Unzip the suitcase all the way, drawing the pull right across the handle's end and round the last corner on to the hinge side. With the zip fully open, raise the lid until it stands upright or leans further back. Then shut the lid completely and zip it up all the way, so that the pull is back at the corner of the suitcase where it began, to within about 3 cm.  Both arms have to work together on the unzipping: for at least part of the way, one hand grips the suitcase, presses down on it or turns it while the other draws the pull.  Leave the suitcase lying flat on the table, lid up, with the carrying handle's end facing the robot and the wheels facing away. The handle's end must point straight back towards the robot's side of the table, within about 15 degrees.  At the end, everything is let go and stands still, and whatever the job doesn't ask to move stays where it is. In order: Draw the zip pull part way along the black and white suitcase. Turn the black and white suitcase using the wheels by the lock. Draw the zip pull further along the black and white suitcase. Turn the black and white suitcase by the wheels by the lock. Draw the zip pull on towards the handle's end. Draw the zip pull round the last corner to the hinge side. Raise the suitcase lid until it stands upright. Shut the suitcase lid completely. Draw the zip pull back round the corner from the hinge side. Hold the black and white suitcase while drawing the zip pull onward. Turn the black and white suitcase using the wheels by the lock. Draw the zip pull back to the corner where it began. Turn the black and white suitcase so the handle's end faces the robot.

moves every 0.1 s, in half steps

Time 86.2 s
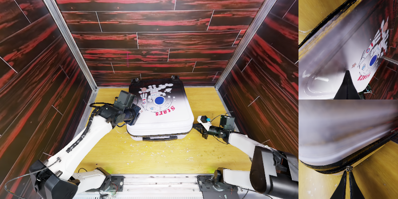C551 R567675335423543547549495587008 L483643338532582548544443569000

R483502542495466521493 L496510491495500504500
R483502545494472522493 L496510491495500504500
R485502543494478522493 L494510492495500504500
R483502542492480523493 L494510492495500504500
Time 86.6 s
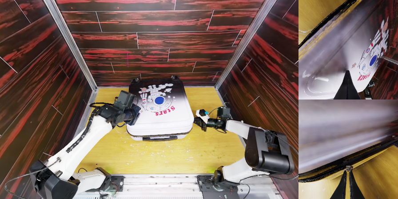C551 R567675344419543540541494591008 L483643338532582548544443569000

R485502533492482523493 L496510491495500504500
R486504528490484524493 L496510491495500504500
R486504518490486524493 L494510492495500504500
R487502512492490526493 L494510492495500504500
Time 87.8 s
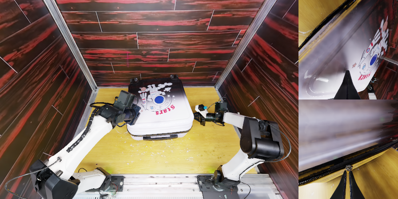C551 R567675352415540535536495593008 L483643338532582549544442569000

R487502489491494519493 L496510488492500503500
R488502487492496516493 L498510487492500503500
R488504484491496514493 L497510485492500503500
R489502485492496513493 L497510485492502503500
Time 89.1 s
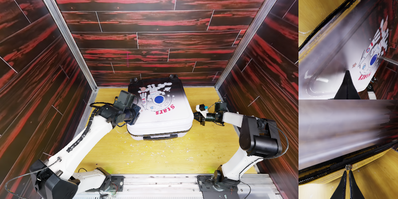C551 R567674353413535534535496594010 L483643338531581549544442569000

R508504504498502497523 L492500479488500504500
R507506500496502498518 L495472486495496504500
R505508494492502499500 L498444497503494500500
R511508487489502498500 L519426489527488490500
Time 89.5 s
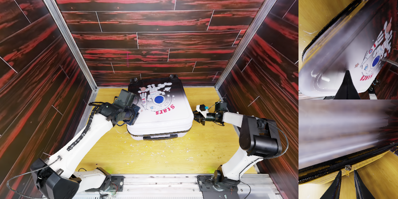C551 R567674353412534534534492594030 L481643337526585546544447572000

R514510482487500499500 L543408484556484479500
R530510473483502500500 L567406466576486469500
R548510470479504498500 L578404461583486461500
R561482475472512493500 L584412469584484456500
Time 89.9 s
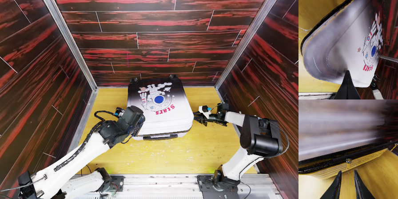C551 R571674352412533535534492594030 L488643326526571565544431558000

R562452477466518490500 L589422470579484452500
R553406484465526486500 L584444466569486449500
R545368490467530482500 L579462462560488446500
R539340492472534486494 L559480469548484443500
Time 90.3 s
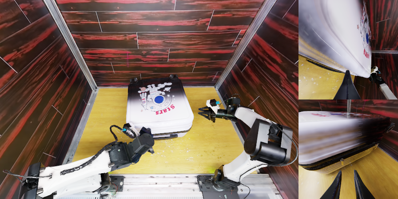C551 R579657354417538542542492590029 L499651316530551581542417537000

R539336489471536491494 L548480475543482437500
R542348477471538504483 L532466486540476426500
R542352467472538513486 L517466490537474421500
R541356458474538519488 L502468496533470419500
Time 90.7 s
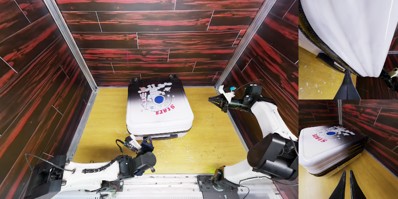C551 R585630355424537554555492583009 L498665311526537589534410528000

R536352454478536521495 L492468499531468420500
R528366457483530520494 L486464501528468423500
R522384459483526517500 L482464503529468424500
R515422467482520513500 L482460503527470428500
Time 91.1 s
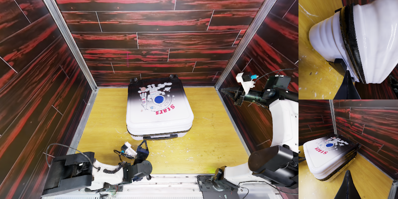C551 R591608352429531563565493576000 L490675310515525596524405521000

R509448471483518510500 L484464502526472434500
R503478478483514507500 L496456501522478439500
R501494482485512503500 L504458502520482446500
R501496482488510501500 L514456502516490451500
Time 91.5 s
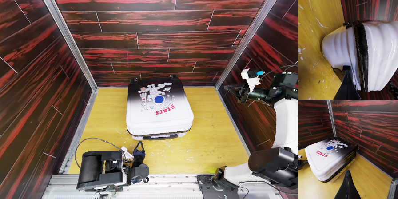C551 R591604351430530565567497574000 L484679310504516599517403515000

R503496483488510501500 L521462502511496457500
R503496483489510498500 L527458500509500459500
R503496483489510498500 L533454501508502460500
R503496483490508497500 L534458500506504464500
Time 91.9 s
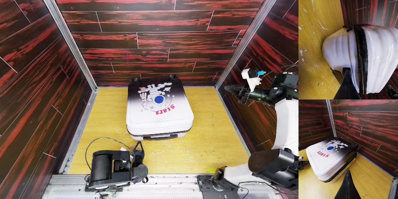C551 R591604350431531565568498573000 L483679310502514599513402513000

R505498489493506498500 L534460500505504466500
R504502495494504499500 L534462500505504466500
R503506500 L534462500505504466500
R502506503 L533464501504504468500
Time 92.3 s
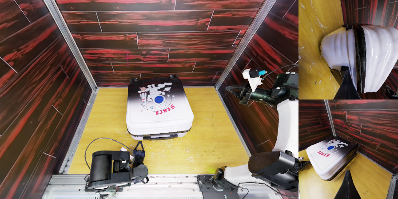C551 R591603349432533566570500572000 L484677310503513599508401512000

R502504503 L526470501503504473500
L516480501501502482500
L507494500500502490500
L506498501
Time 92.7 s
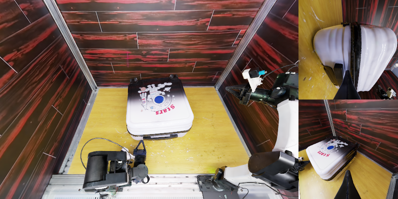C551 R591603349433533566570500571000 L486674310505511599499401511000

L504500499
hold
hold
hold
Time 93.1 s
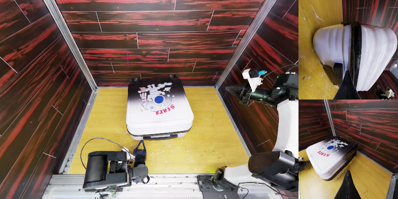C551 R591603349433533566570500571000 L487674310505511599498401511000

hold
hold
L502500503
L503498508501502502500
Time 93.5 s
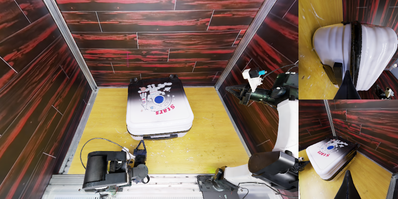C551 R591604349433533566570500571000 L487674310506511599497401511000

L502498516
L501500522503500500500
L496504528
L496506528502496503500
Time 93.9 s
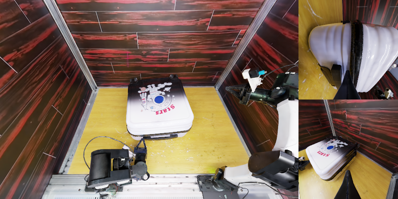C551 R592604349433533566570500571000 L487674313506511599496401511000

L495506521
L496508515502498506500
L493508508500498507500
L492508506500498507500
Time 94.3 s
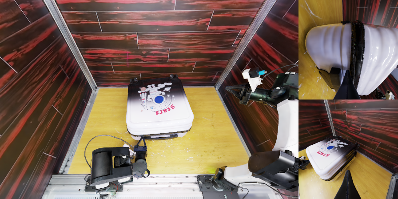C551 R592604349432533566570500572000 L487674315505511599496401511000

L492506506501496509500
L490504507501494509500
L490498507503492510500
L489492508503490510500
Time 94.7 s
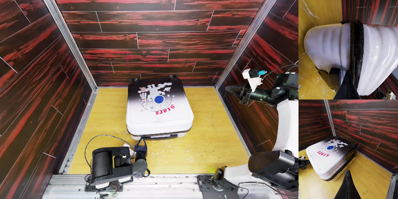C551 R591604349432533566570500572000 L488673315505510599498401511000

L487484509501490509500
L484478509503490508500
L486472508502490506500
L486466508504488502500
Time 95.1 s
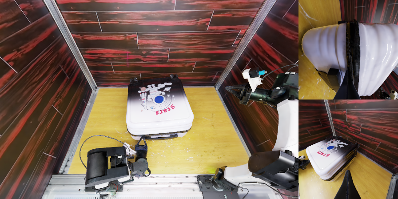C551 R591604349432533566570500572000 L488672315504511599503401511000

L485456511505486496500
L487452512505486494500
L489448515507486492500
L490446520507484490500
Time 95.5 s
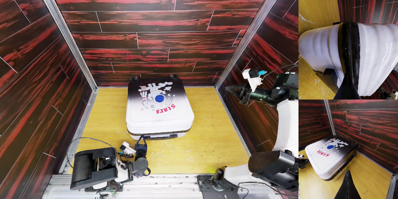C551 R591604349432533566570500572000 L487669316503512599506401511000

L494444522507486490500
L498440521508490487500
L503436520508494484500
L504438519509496486500
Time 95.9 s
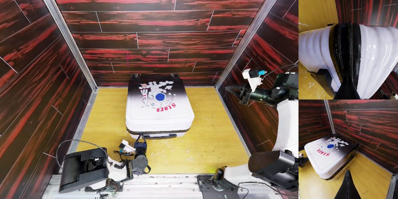C551 R591604349432533566570500572000 L486665317501511599506401511000

L504442519508498487500
L506442518508498487500
L507442517508498484500
L507444517508498484500
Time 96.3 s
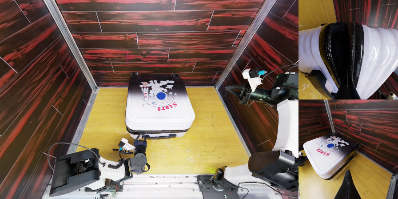C551 R591604349432533566570500572000 L486661318501510599506401510000

L506450515508498484500
L505450514509496481500
L504452512509496481500
L504454512510496480500
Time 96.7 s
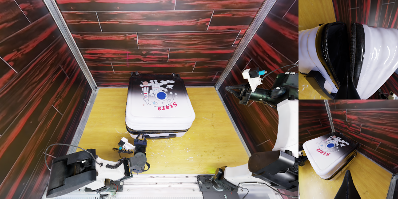C551 R591604349432533566570500572000 L486660319502510599507401510000

L504454512509496479500
L504456512509496479500
L504456512509496479500
L504456512509494479500
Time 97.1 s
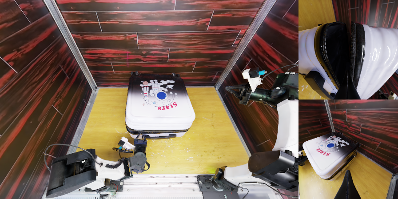C551 R591604349432533566570500572000 L486660319502510599508401510000

L504458509509496479500
L503462508507496480500
L501472504507498482500
L500482503503498488500
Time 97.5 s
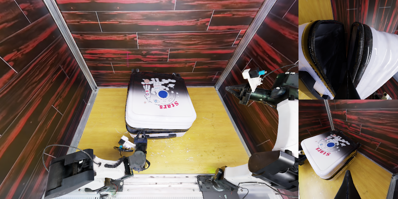C551 R591604349432533566570500572000 L487656320501507600501400507000

L498492501502498493500
hold
hold
L497506500
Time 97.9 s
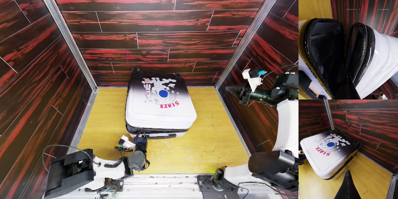C551 R591604349432533566570500572000 L487654320501506600497400506000

L497506500
L497506500
L497508500
L497508500
L497506500
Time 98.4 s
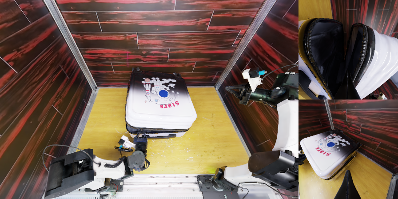C551 R591604349432533566570500572000 L487654320501506600497400506000

L497506500
L497506500
L503502500498502507500
L506498501497504510500
L510482503497508512500
L512466503498512511500
